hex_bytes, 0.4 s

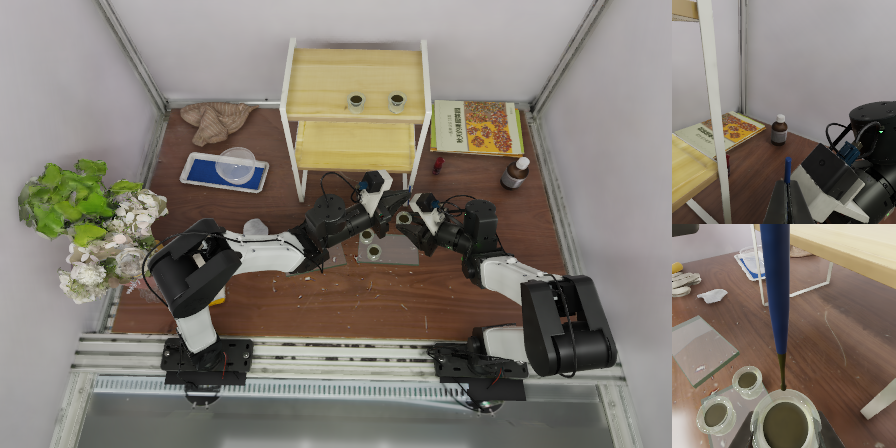R 146 842 437, -78 35 52, 56 1 83, 34. L 128 723 437, 89 -2 46, 46 -7 -89, 2. Camera 949, -2 89 46, 100 2 0

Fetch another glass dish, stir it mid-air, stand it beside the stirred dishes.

7877BC8538308047EAC098267BF5E384E7EC7CEFFF
